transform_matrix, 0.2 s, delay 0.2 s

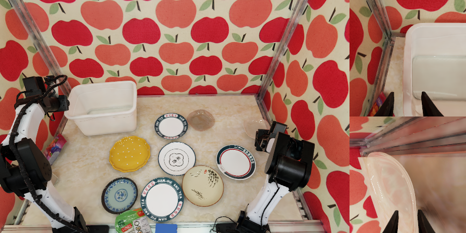R 418 -472 26, 70 -10 -70, -70 9 -71, 28. L 487 449 218, 71 9 -70, 13 -99 0, 40. Camera -140 -54 858, 64 0 -76, -1 -100 -1
right matrix: -0.134 -0.697 0.705 0.418 -0.991 0.093 -0.096 -0.472 0.002 -0.711 -0.703 0.026; gripper: 0.028
left matrix: 0.691 0.132 0.710 0.487 0.092 -0.991 0.095 0.449 0.717 -0.001 -0.697 0.218; gripper: 0.040

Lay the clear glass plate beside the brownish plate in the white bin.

right matrix: -0.134 -0.697 0.705 0.423 -0.991 0.097 -0.092 -0.472 -0.005 -0.711 -0.704 0.022; gripper: 0.023
left matrix: 0.692 0.132 0.710 0.486 0.092 -0.991 0.095 0.449 0.716 0.000 -0.698 0.218
